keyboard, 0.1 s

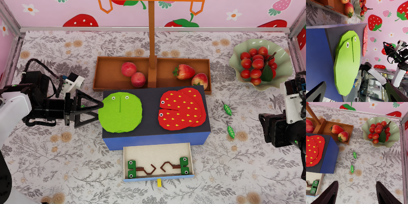R 298 601 245, -12 71 70, 98 -1 17, 62. L -172 695 301, 96 27 6, 28 -96 -2, 95. Camera 867, -1 90 43, 100 1 0

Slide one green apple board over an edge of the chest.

R> x1 L> r1
